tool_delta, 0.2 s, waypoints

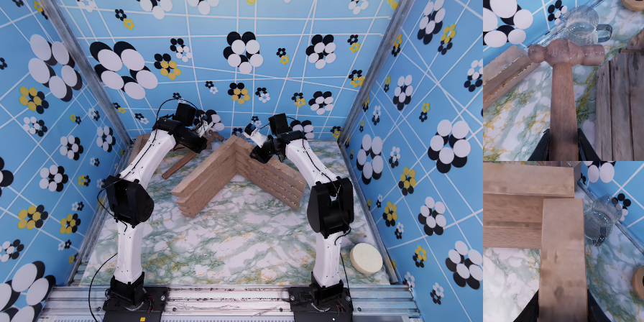R 46 682 606, -52 74 43, 60 -5 80, 34. L -174 672 642, 25 84 48, 81 9 -57, 26. Camera 882, -1 77 64, 100 1 0

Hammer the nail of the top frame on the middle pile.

R491501509499496501466 L500500500500500500474
